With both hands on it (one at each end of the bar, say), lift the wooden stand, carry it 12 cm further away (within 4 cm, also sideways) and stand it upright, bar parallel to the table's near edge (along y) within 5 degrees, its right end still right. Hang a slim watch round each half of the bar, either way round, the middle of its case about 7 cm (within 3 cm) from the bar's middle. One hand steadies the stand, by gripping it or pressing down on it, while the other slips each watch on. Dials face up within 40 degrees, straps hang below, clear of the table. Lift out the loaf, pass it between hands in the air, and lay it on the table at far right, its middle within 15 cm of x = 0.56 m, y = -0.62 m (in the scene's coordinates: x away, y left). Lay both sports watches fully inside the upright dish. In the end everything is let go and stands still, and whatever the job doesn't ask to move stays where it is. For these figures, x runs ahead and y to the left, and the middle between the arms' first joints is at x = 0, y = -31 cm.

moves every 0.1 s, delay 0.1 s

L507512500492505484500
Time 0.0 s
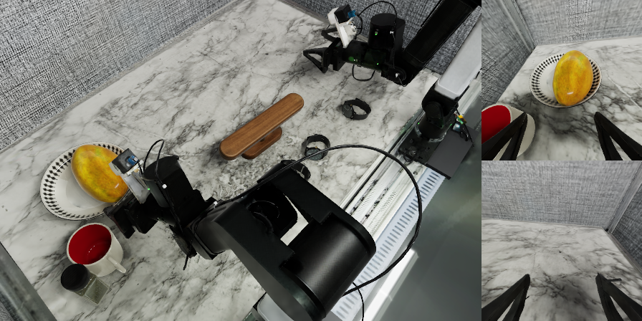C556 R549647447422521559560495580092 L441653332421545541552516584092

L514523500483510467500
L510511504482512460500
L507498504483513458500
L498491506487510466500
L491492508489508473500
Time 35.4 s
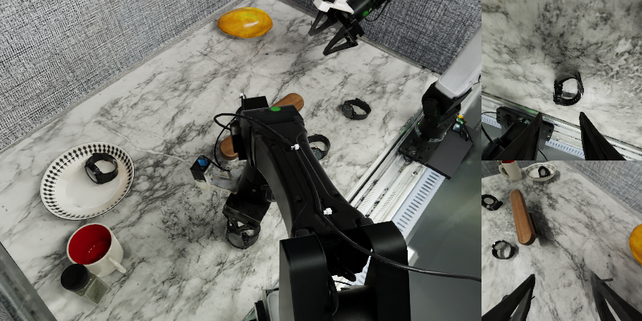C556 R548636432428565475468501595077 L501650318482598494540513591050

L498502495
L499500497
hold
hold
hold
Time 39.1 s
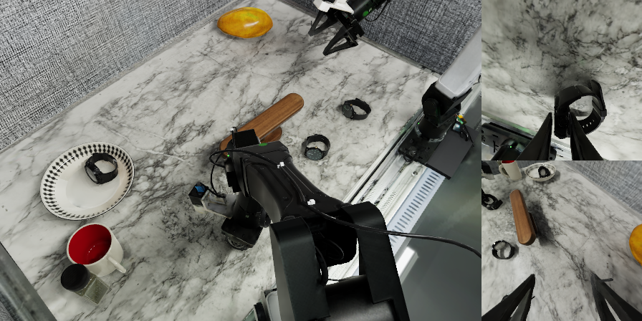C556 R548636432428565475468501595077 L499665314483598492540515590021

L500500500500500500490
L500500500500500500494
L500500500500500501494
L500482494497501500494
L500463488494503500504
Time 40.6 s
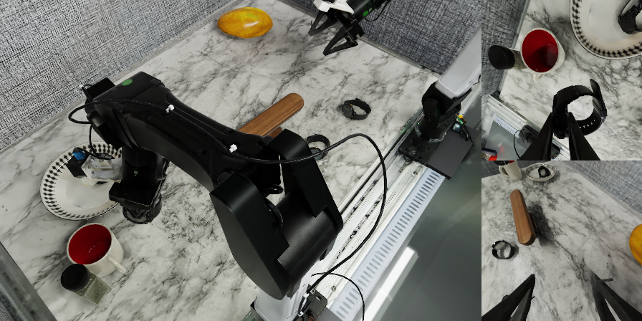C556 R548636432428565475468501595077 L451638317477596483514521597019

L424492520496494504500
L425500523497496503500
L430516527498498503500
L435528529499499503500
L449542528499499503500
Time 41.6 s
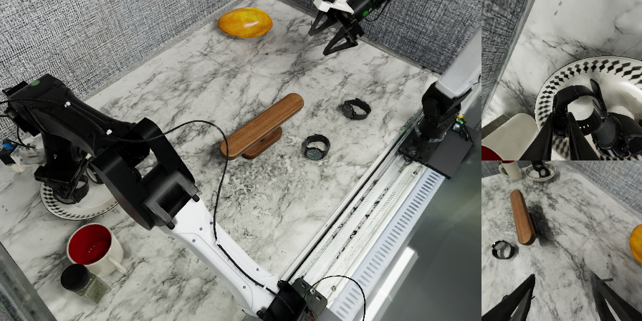C556 R548636432428565475468501595077 L408661336476595479505523597019

L495504502500500503500
L496501501
L495498501500500503500
L495497502500500503500
L495497501499500503500
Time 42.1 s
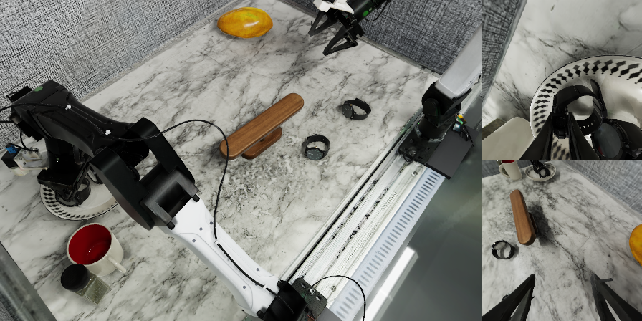C556 R548636432428565475468501595077 L408662336476595479505523597019

L496497501499500503500
L496497501
L497497502
L497498501
L498498501
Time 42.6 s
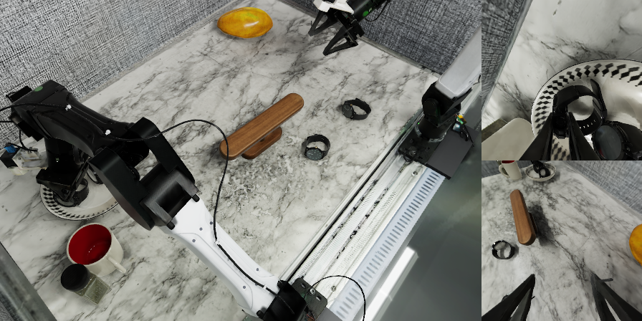C556 R548636432428565475468501595077 L407662336474594478505524597019

L498498501
L499499502
hold
hold
hold
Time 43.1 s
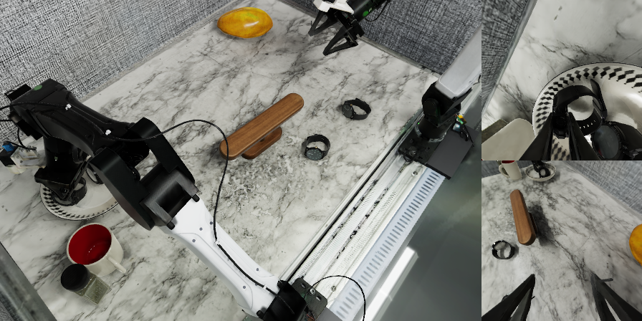C556 R548636432428565475468501595077 L407661336473594478504524597019

hold
L501501500500500499518
L501501500500500499518
L501502500500500499512
L501503499
L502503499
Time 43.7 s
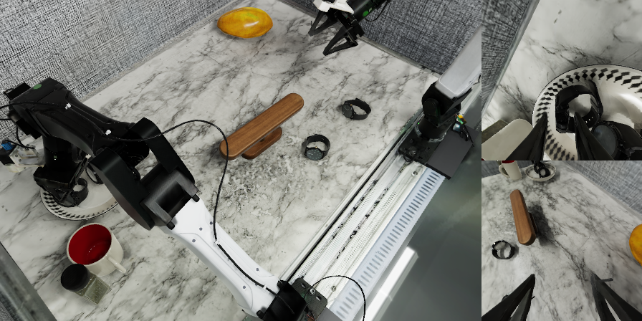C556 R548636432428565475468501595077 L406661337472594479504524597035

L502503499
L506484501500501498500
L511467501499502497500
L514455512503511499500
L519454521507521501500
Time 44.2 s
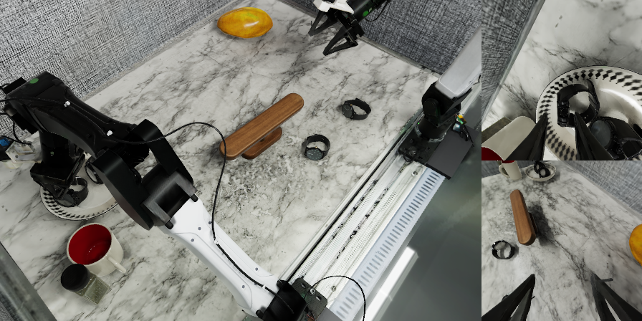C556 R548636432428565475468501595077 L406654338470593480505522597035

L538466525508535499507
L548465530512544500507
L553464532516549502508
L552465535519551503505
L554473534518551502507
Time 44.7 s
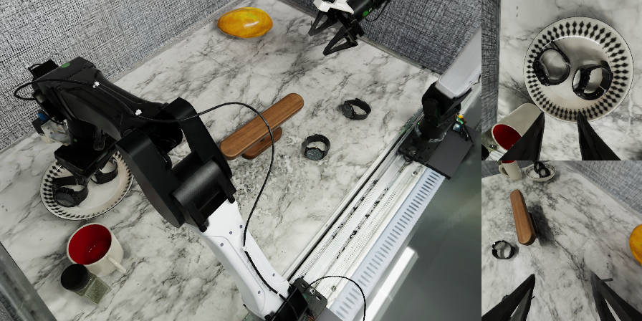C556 R548636432428565475468501595077 L425649343474596496546516587044

L556480533517551500505
L558483531516551500507
L560484529516552499505
L562483528517552499507
L563482528518552499505
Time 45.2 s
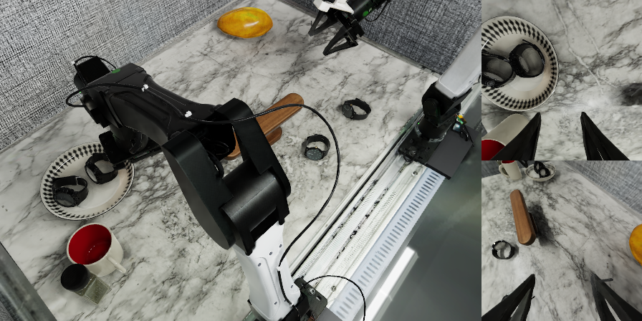C556 R548636432428565475468501595077 L450647352487596524591502542056

L564483527518551498507
L565483526518551498505
R491504483501494498500 L566484524518551497507
R482507466502488497500 L568485522518551497505
R476511451503483496500 L568485520518551496507
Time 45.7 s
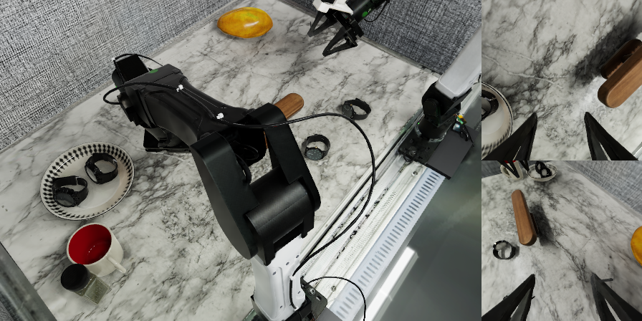C556 R545637427430565471462501592077 L473646361511592537598495483066

R476513448504483495500 L569485517518550495505
R477513450504484495500 L565486515516547494506
R477512452505484495500 L561489513514543494500
R480512458504486496500 L546491512511532494500
R482512465503488496500 L533492511509522495500
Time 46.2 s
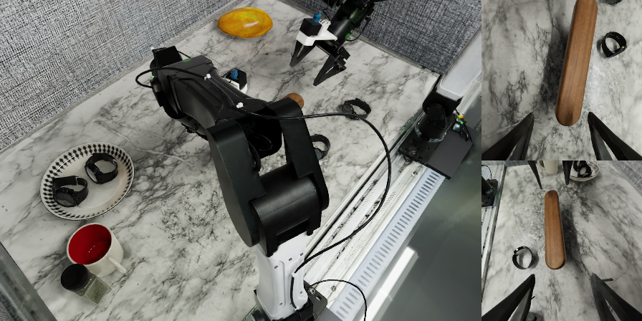C556 R536641402444569453437501577077 L495645368535587536575497434074

R488508484503495497500 L520490507507513495500
R492503498503499499500 L512489504506507496500
R494499507504502500500 L509489502505505495500
R494498508503502500500 L508490502504504495500
R495498508503502500500 L508490502504503495500
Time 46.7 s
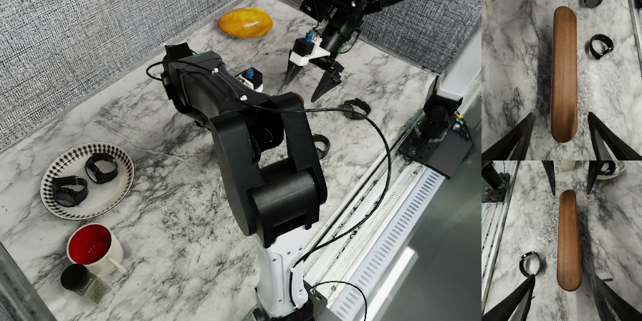C556 R534643396450570450432503573077 L498645369538586535569499428074

R495498508503502501500 L508490502504503495500
R497500506 L507492502504502496500
R498501504 L505493501503502497500
R499500502 L502495501
L501496500
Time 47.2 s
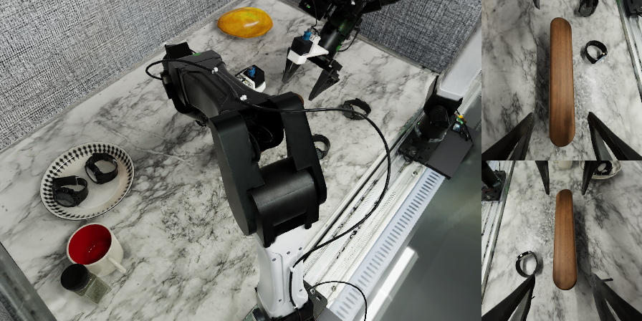C556 R533643397449571452432501574077 L500644370543583536567498426074

L499497500
L499497500
L498498500
L498498500
L498498500
L499498499
L499498499
L499499499
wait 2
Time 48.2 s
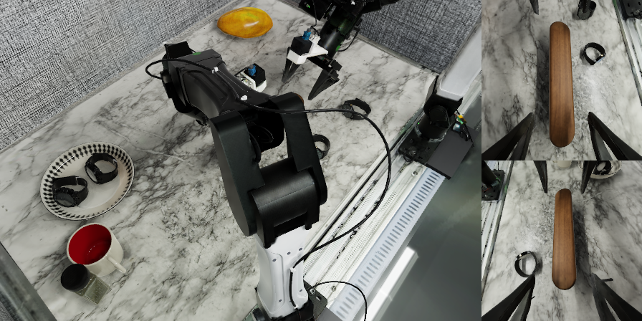C556 R533643397449571452433501574077 L501643370543582537566499425074

hold
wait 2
R491511499501501502500 L501513506502498502500
R483522498502501504500 L502525513504497504500
R487532497501501502500 L503533509502497503500
R496539494500500498500 L503534506500498502500
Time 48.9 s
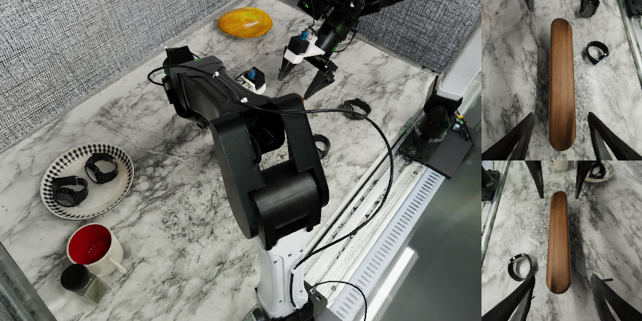C556 R529646398445570454434498575077 L501648370541582539568500427074

R502532494499500497500 L503527504
R504523495500499497500 L503524501498500500500
R504516495 L502520501
R504513495 L502517501497500500500
R505512495500499497500 L503516500497500500500
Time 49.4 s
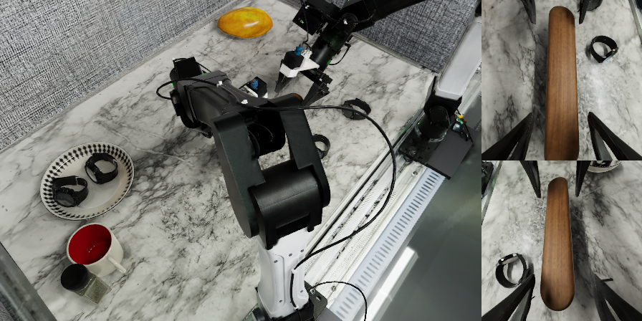C556 R529652398446570454434499575077 L501651371541582540568502427074

R505512494499499497500 L503517499496500499500
R506512494499499497500 L503517499496500499500
R506512494499499497500 L503516499496500499500
R505510495499499497500 L503514498496500500500
R502505497 L502509499
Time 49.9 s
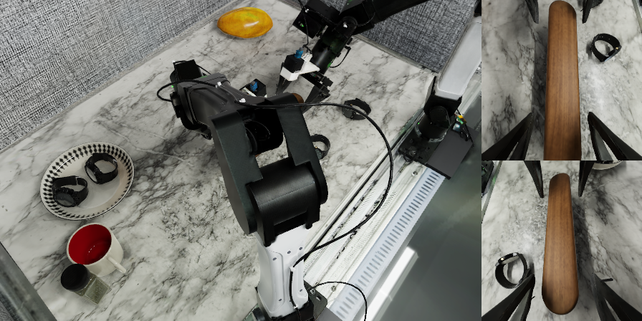C556 R530654396448571453433501575077 L501655371541583539568500427074

L501503500
hold
hold
hold
R501500500500500500493 L500500500500500500493
R500500500500500500493 L500500500500500499493
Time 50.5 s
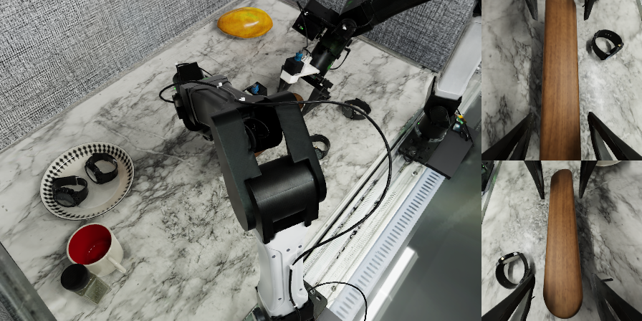C556 R530655396448571453433501574076 L502655371540583538568500427073

R500499500500500500486 L500500500500500499486
R500499500500500500486 L500500500500500500486
R500499500500500500486 L501499500500500500486
R500499500500500500486 L501498500501500500486
R500499500500500500486 L500499500501500500486
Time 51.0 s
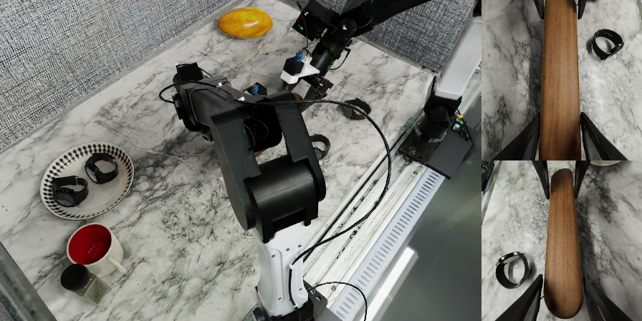C556 R530655396448571453433501574051 L502656371541583538568500427051

R500499500500500500486 L500499500500500500486
R500499500500500500493 L501499500500500500493
R500499500500500500493 L501499500500500500493
R503494499499500499493 L501493498499500499493
R505488498499500498490 L501487496
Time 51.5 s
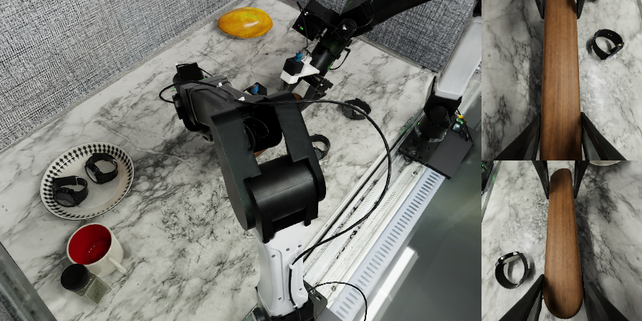C556 R530655396448571453433501574051 L502656371541583538568500427050

R501482500499499498490 L498481499
R498476503499498499490 L495475504499500499490
R488474512500497500490 L487473512500499501490
R482476518501496501490 L481475517501498501490
R476484523500495501490 L475484522501497501490
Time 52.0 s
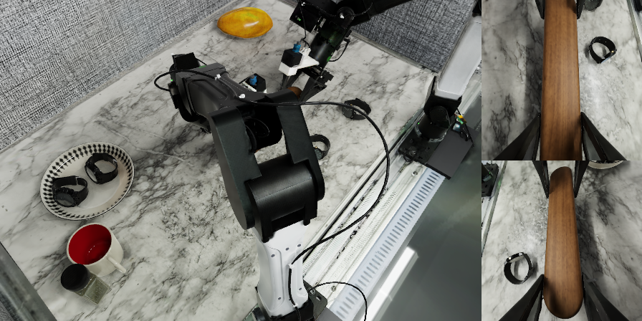C556 R529649398450572452433503574051 L501650372541583537569498428050

R473491525499494501490 L473490524500497500490
R471496526499494501490 L472495526500496500490
R470498527499494501490 L471497526500496500490
R472501525499495501490 L473500525500496500490
R473502524499495502490 L474502524501497500490
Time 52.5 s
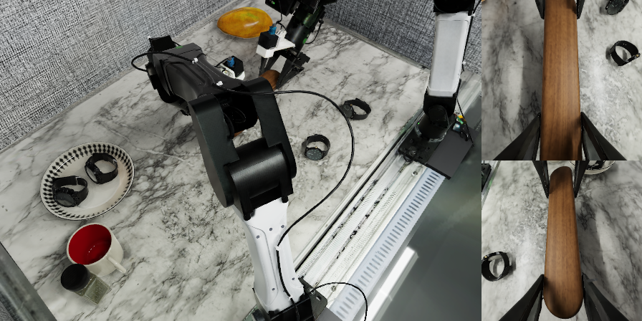C556 R515648411453573450428502570051 L488649383538583540573499432050

R477505520499496502490 L479505520501497500490
R480507516499497502490 L483506517
R485508511499498502490 L488507512
R488508510499498503490 L491508510501499500490
R491507506499499503490 L494507507
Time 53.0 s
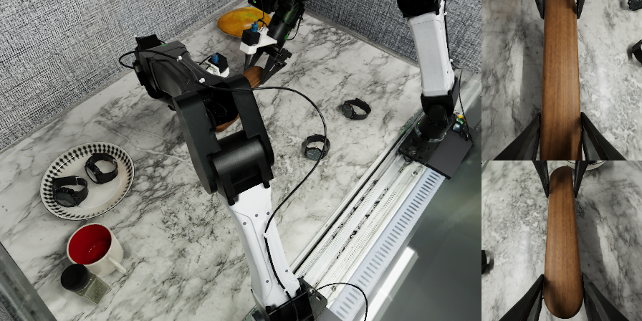C556 R508652417454573449427502568051 L482653389538583541575499433050

R493507505500499503490 L496507505
R495504503500499503490 L497505504
R497504502 L498504503
R497503501 L498503502
R498501501 L498501502
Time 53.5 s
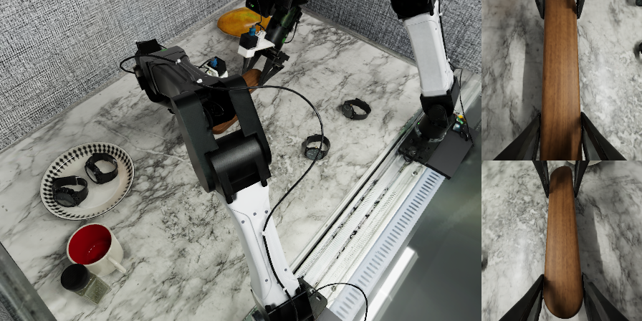C556 R507655418455573449426502568051 L481656390537583541575499434050

R498501500
R498501500
R498501500
R498501500
R498501500
R498500500
R498500500
R498500499
R498500499
R498500499
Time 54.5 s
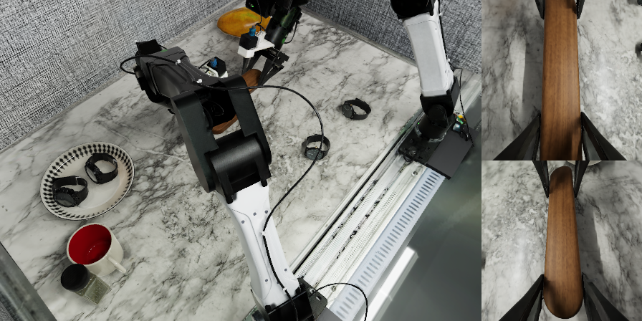C556 R507655418454573449426501567051 L481656390537583541575500434050

hold
hold
hold
hold
hold
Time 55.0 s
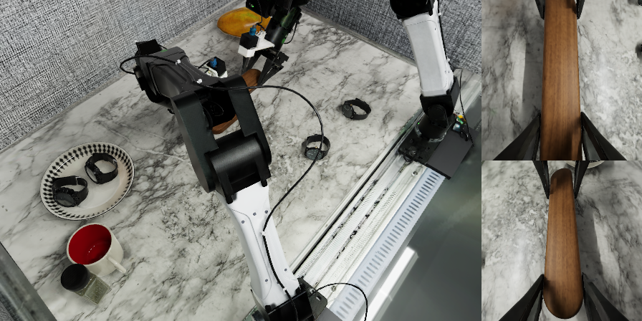C556 R507655418453571448426501567051 L481656390537583542575500434050

R500500499500500499528
R500500499500500499528
R501500500500501498519
R503499500
R503499501
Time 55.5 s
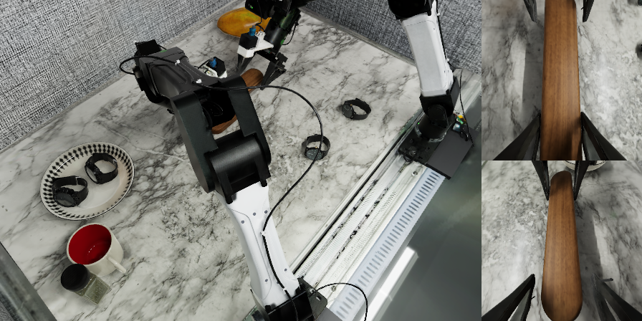C556 R506656418452570447425500567078 L481656390537583542575500434050

R503499501
R506482503500502496500
R510465505499503495500
R512457509499513494500
R515457512500523494500
R527468509498535491493
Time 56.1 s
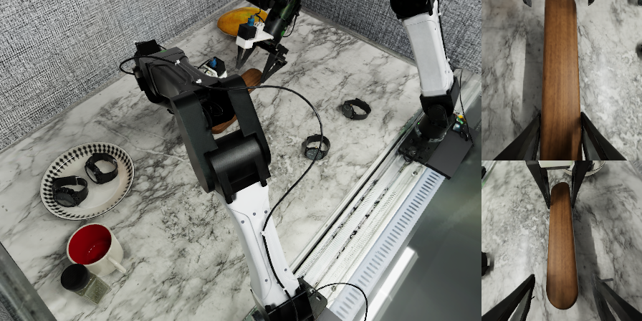C556 R507648418453571447428504570078 L481656390537583542575500434050

R534477508497544489493
R539490505496549487490
R538496505497551487494
R537500505497552487492
R537502503498552487495
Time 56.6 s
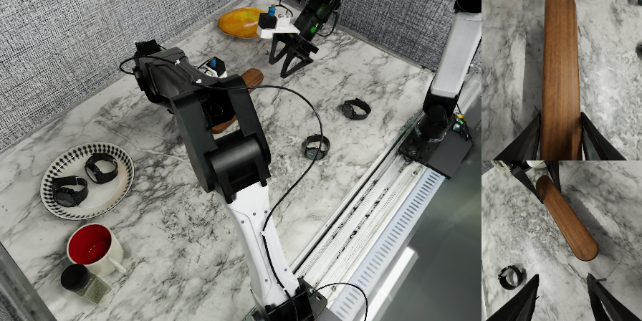C556 R524643415447578468473520594065 L481656390537583542575500434050

R538503503498552488492
R541504503498552488494
R542505503498553488491
R543506503499553487494
R546508501498553486492
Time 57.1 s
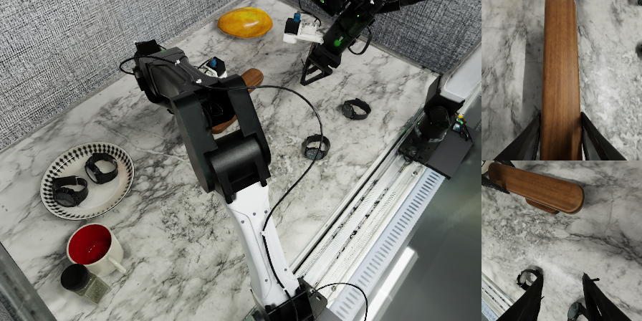C556 R541646409453588496537524590051 L481656390537583542575500434050

R549510500498553486495
R551510499498552486492
R551510498499551486494
R555511496500546487493
R559512493501541488495
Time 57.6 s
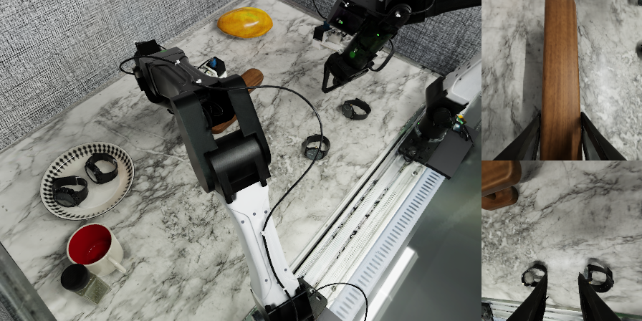C556 R557649404473596510582517555040 L481656390537583542575500434050

R554511494502527492500
R545508495504515497500
R529505501505508499500
R517503505505505500500
R507501509505504499500
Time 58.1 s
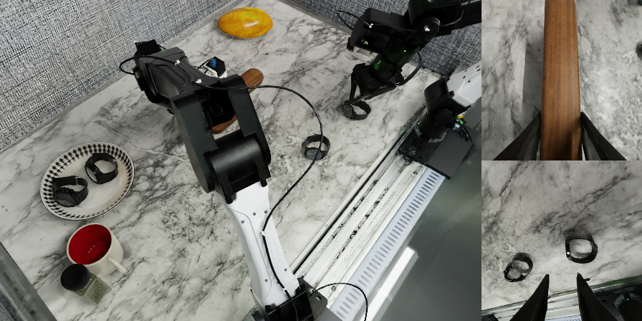C556 R572652399481597512591513538037 L481656390537583542575500434050

R505502509505503499500
R505501509505503499500
R504501509506503499500
R504501508505502500500
R503501506504502500500
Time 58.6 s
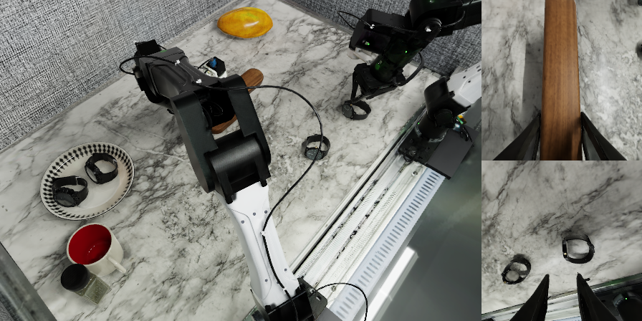C556 R573652400482597516592511536037 L481656390537583542575500434050

R501500503
R499499502
hold
hold
R498499499
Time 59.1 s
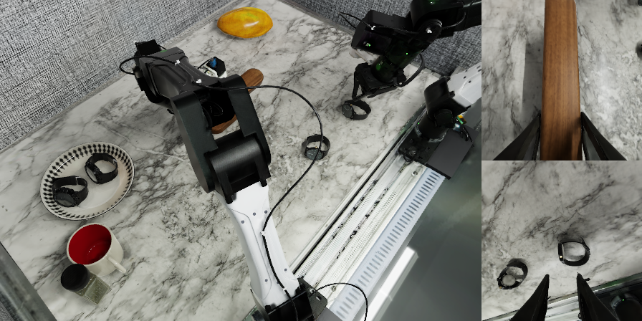C556 R573652401482597518593510536037 L481656390537583542575500434050

R498499499
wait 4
R491509501499493503500
R484519503499487506500
R486526504499489505500
R489527504499493503500
R490523503499496502500
R492522503498497501500
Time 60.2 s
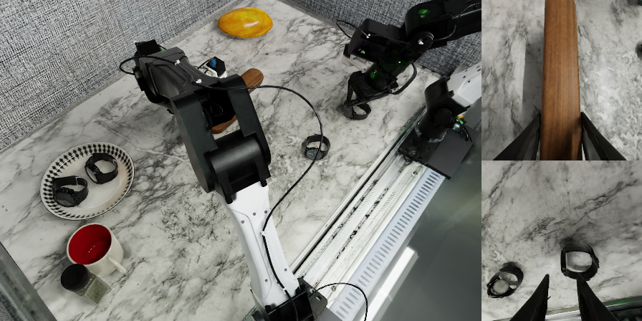C556 R571661403478596517589513543037 L481656390537583542575500434050

R496518502
R499515500498498499500
R499509499
R499506499
R500505498
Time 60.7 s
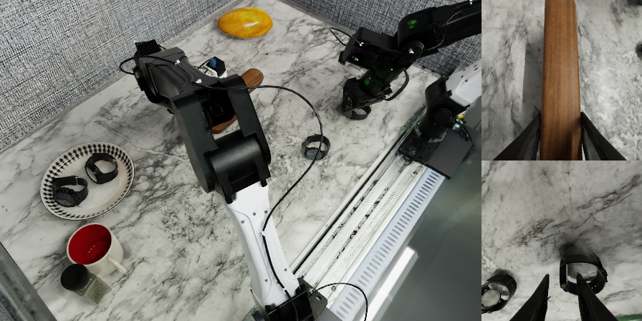C556 R570665404479596516589513543037 L481656390537583542575500434050

R501504498
R502504498
R503505498
R502504498
R502503499
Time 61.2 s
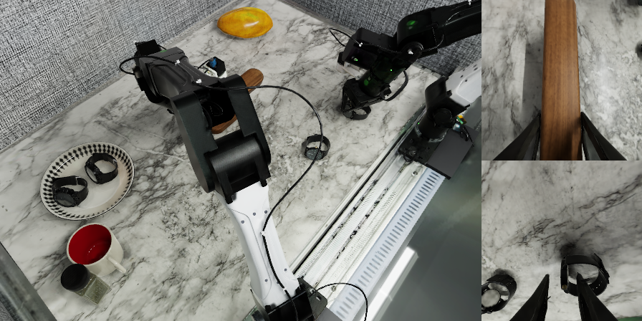C556 R570666403479597515589512544037 L481656390537583542575500434050

hold
hold
hold
hold
R500500500500501500492
R500500500500501500492
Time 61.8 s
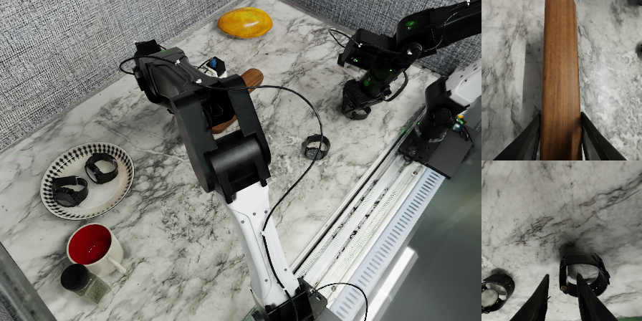C556 R570666403479597514589513544035 L481656390537583542575500434050

R500500500500501500484
R500500500500501500484
R500500500500501500485
R500500500500500500489
R500500500500500500491
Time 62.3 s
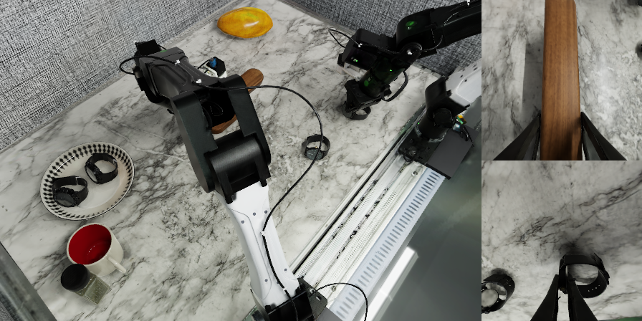C556 R570666403479597514589513544010 L481656390537583542575500434050

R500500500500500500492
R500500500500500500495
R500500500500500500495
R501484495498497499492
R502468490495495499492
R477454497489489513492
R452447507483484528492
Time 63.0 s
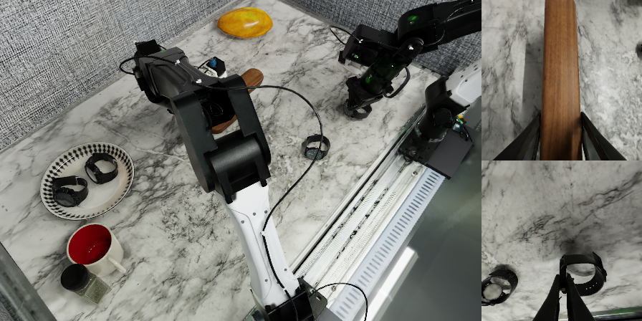C556 R569660402477597510587516546008 L481656390537583542575500434050

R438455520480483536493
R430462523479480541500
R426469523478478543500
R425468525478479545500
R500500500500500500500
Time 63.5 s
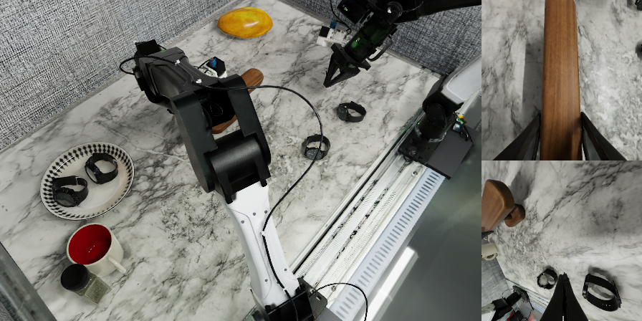C556 R551653413447583482573556540000 L481656390537583542575500434050

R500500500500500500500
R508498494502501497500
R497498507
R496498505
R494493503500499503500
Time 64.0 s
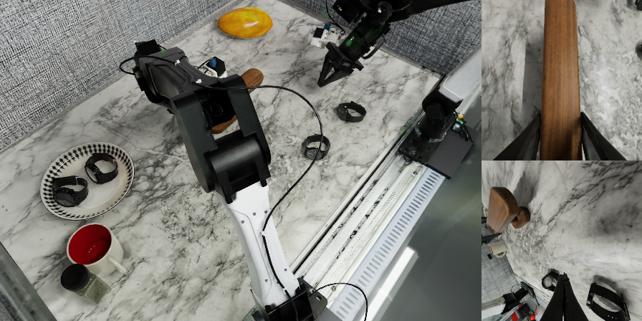C556 R550654414446581479572558537000 L481656390537583542575500434050

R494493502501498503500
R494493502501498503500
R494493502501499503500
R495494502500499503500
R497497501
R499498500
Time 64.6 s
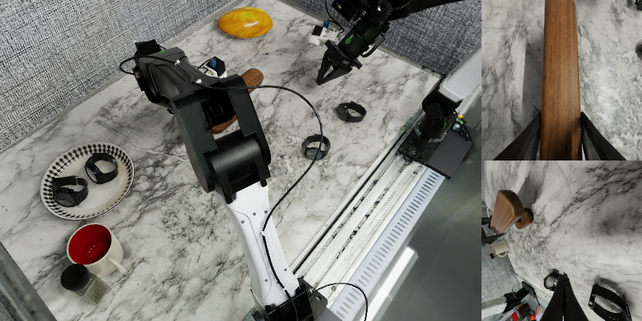C556 R549653415444580479571560538000 L481656390537583542575500434050

hold
hold
hold
R518504495507506489514
R536507490513513477510
R548506483518516472517
